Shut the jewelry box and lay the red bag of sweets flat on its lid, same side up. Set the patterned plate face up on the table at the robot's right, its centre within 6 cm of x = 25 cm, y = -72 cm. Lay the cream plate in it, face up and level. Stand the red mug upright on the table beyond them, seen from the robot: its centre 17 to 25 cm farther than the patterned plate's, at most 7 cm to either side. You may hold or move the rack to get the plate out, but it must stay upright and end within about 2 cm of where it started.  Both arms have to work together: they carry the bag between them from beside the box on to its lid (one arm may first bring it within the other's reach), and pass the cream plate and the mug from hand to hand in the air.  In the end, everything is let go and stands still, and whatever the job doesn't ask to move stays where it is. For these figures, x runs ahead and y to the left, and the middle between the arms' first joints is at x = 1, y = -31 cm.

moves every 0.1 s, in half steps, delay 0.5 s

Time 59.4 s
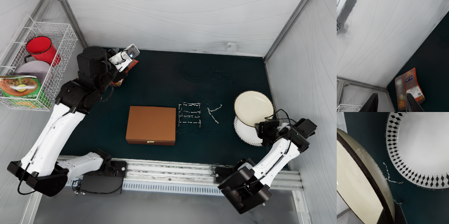C563 R603697333491573567506568427006 L451626376512530595566569470036

R485562485491502511495 L358552535468436444500
R483550483491502513495 L356554534468438446500
R481542483489500513495 L356556532470438448500
R481536485491500513495 L378544534477452461500
R481534485491500513495 L402532535484464475500
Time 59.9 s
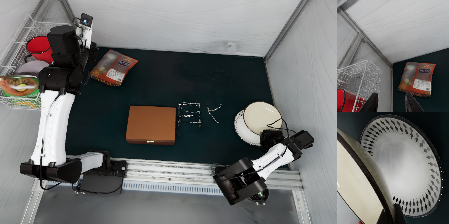C563 R610710329503576565494565424006 L420620385479536591592539506036

R481534485491500511495 L445534524485482485500
R481534485491500511495 L473540512485490491500
R481534485491500513495 L488548503484496493500
R483530485491500511495 L490546505484496495500
R489518489492500507495 L490544505484496495500
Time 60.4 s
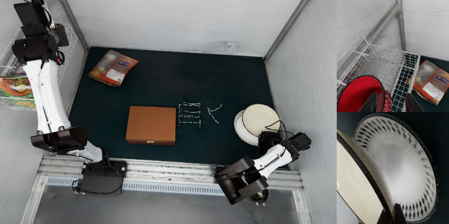C563 R610712329503576565493565424006 L392618392459548578591516538036

R491510493 L488544505484496495500
R494504496 L488540507486496497500
R496502496 L490530507490498499500
R496502498 L494516502
L496508500
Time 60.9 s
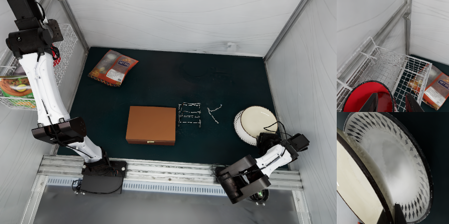C563 R608716328500579562490562422006 L390619393458550576590514541036

L498504500
hold
hold
hold
hold
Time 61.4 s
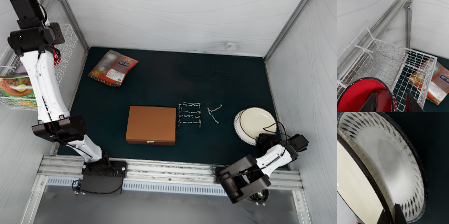C563 R608717327499579561490561421006 L389623394458554573590514541036

hold
hold
R506504500500500498495 L492504501500500500500
R510510501500502496495 L486512499498500498500
R510520501498502496495 L484524499492500497500
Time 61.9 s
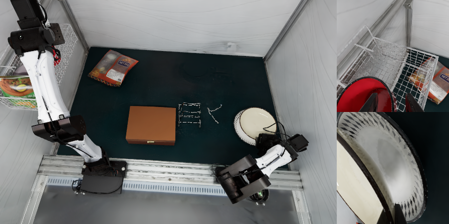C563 R608717327499579561490561421006 L389624394458555572590515541036

R512526503496500494495 L488530499488498495500
R512528501494502496495 L498534502484500493500
R510530503494500498495 L500540504481500491500
R506524504 L500532504483500491500
R504520502496500500495 L502526500485500491500
R502510504 L502524502487500493500
R504504504 L502524506489500493500
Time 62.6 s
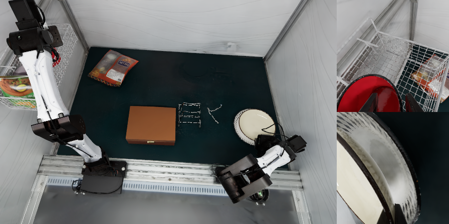C563 R608721326500581559490558419006 L386629393458560568589515542036

R504502504 L504524504492500495500
R504502504 L504522502492500495500
R504502504 L504522502492500495500
R504502504 L506522502492500495500
L506522500492500495500
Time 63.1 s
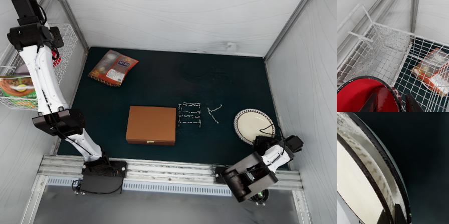C563 R607724326499583556490556418006 L385631395458565564589516542036

L506522500492500495500
L506522500492502495500
L504520500492502495500
L504520500492502497500
L506520502494502496500
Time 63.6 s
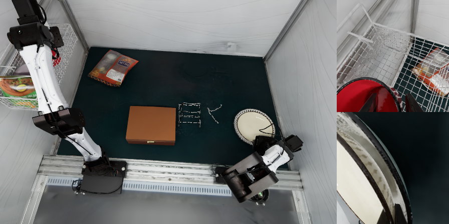C563 R607725326499583556490556418006 L385632395458565564589516542036

L506518500494502496500
L504518500494502496500
L502518500494502496500
L504516500494502496500
L504516502496502498500
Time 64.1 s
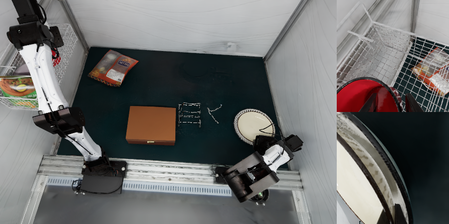C563 R608725326499582557490556418006 L385632395459565563589515543036

L504514502
L502514500
L504514498494502498500
L504514498494502498500
L504514498494502498500
L504514498494502498500
L504514498494502498500
L504514498494502496500
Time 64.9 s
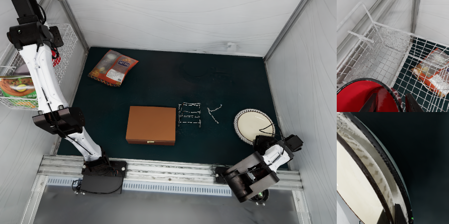C563 R608725326499583556490556418006 L384632395458565564589515543036

R500496504500500502514 L506516500
R501494508500502502513 L506516502496502498500
R496494506498500504510 L508520501
R492502497494500504500 L510522499494502498500
R489496487492498507500 L510524497492502499500
R485490479492498507500 L512526497490502497500
R482478471493498509500 L512524497490502497500
R484470467494496506500 L512524495488502497500
R484462465494496506500 L512522497488504497500
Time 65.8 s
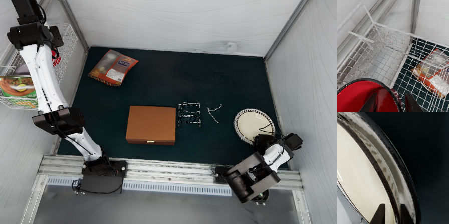C563 R607724328498582558491557419018 L384632395458564565589514543036

R482460465495496508500 L512520497490504497500
R478450467495498510500 L512520497490504499464
R474448464493498513500 L512518499490504499464
R476438470493500511509 L508512497494502500486
R478430473493500511509 L502510496494500500487
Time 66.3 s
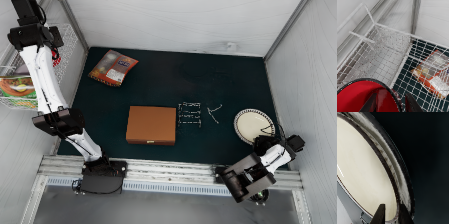C563 R606720325497582557490556418018 L384632395458564564589514544036

R485438481494500506508 L502508498496500500487
R489450485494502504500 L502508498
R489476487494502506500 L502492500502502504490
R489490487494502506500 L502476500506502506490
R489498487494502506500 L502454500515504509490
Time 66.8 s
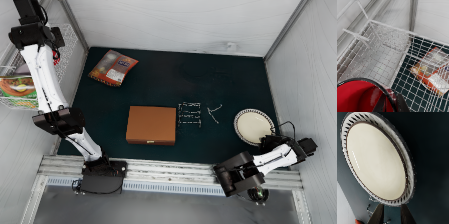C563 R608708322499581558491558419026 L385633396460566564590514542014

R489500489494502506500 L504430498523504513490
R489500489494500506500 L506402494533506518490
R489500489494500506500 L507374489542508521490
R489498489494500506500 L513344479552508527490
R487498489494502504500 L516316467562508530490
